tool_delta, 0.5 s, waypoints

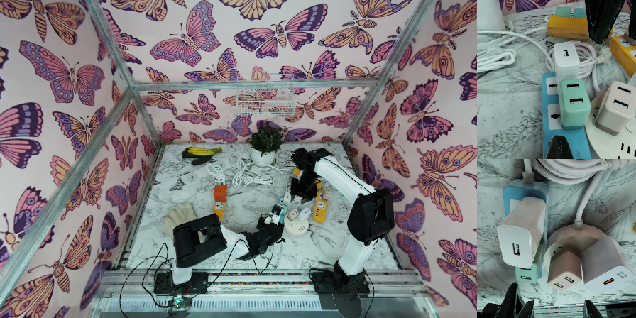R 241 768 407, -13 98 -16, 95 8 -31, 39. L 153 825 362, 48 37 79, 86 0 -52, 0. Camera 898, -1 77 64, 100 1 0

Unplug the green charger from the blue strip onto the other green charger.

R493462530496498515499 L500500500
